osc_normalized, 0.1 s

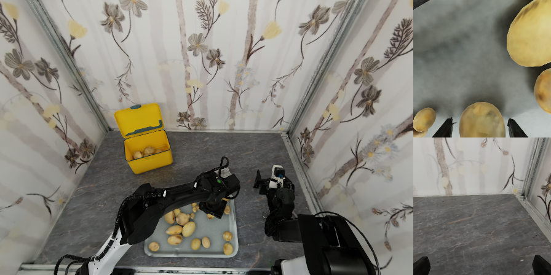R 366 -327 131, 98 -10 -15, -10 -100 1, 95. L 239 -77 22, -1 1 -100, -40 -92 0, 52. Camera -44 -50 803, 68 0 -73, 1 -100 1

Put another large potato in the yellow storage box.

[0.000, 0.000, 0.000, 0.000, 0.000, 0.000, -1.00, 0.000, 0.000, 0.000, 0.000, 0.000, 0.000, 0.12]
